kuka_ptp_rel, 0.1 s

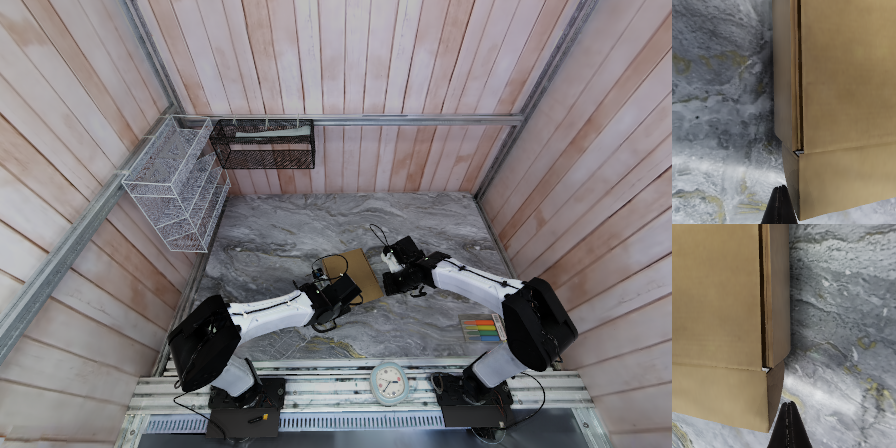R joints 31 91 55 -33 -10 18, 280 -102 66, 21 33 -92, 29 -92 -27, 0. L joints -55 87 49 -31 -15 -72, 221 66 60, 41 -14 -90, 29 -92 27, 0. Camera -121 61 878, 64 0 -77, -1 -100 -1

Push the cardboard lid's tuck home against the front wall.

R: PTP_REL {A1 -0.26, A2 0.35, A3 1.60, A4 -1.60, A5 -0.78, A6 0.01}
L: PTP_REL {A1 0.04, A2 -0.96, A3 1.49, A4 -2.26, A5 0.01, A6 -0.07}
